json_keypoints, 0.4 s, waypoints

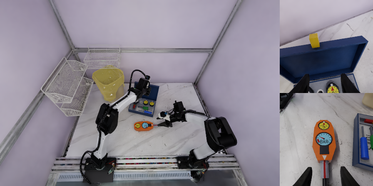R 258 -100 89, 2 85 -53, 100 1 5, 45. L 507 -13 185, 71 -33 -62, -44 -90 -3, 46. Camera -128 64 901, 64 -2 -77, -2 -100 2
{"right": {"points": [255.2, -202.0, 152.9, 225.8, -100.4, 87.6, 290.3, -100.1, 91.0]}, "left": {"points": [421.0, 26.5, 259.4, 492.3, -42.5, 184.3, 521.1, 16.6, 186.2]}}

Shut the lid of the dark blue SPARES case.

{"right": {"points": [255.2, -201.9, 152.9, 225.9, -100.4, 87.6, 290.3, -100.0, 91.1]}, "left": {"points": [441.4, 16.4, 274.3, 525.1, -44.6, 205.6, 545.5, 16.8, 206.5]}}
